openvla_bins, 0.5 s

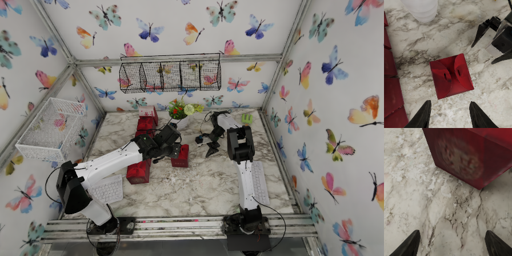R 67 129 988, -51 76 39, -49 -64 59, 81. L -89 98 822, 22 9 97, 95 21 -24, 50. Camera 893, -3 -63 -78

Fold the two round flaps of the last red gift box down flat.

128 127 128 128 128 128 226 139 137 125 127 124 125 139
